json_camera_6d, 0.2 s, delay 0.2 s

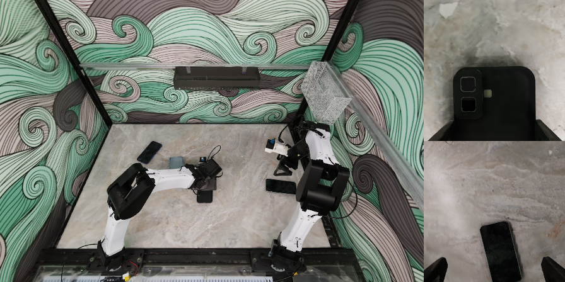R 287 108 863, -42 55 72, 37 -62 69, 92. L -33 204 953, 9 25 96, 100 -3 -8, 74. Camera 883, 0 -65 -76
{"right": {"position": [0.287, 0.108, 0.863], "rotation": [-0.829, -0.558, -0.052, 0.374, -0.621, 0.689], "gripper": 0.092}, "left": {"position": [-0.033, 0.204, 0.953], "rotation": [-0.008, -0.967, 0.253, 0.996, -0.030, -0.084], "gripper": 0.074}}

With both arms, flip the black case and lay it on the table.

{"right": {"position": [0.328, 0.142, 0.871], "rotation": [-0.935, -0.354, -0.009, 0.243, -0.660, 0.711], "gripper": 0.093}, "left": {"position": [-0.051, 0.213, 0.956], "rotation": [0.008, -0.961, 0.277, 1.000, 0.010, 0.008], "gripper": 0.056}}
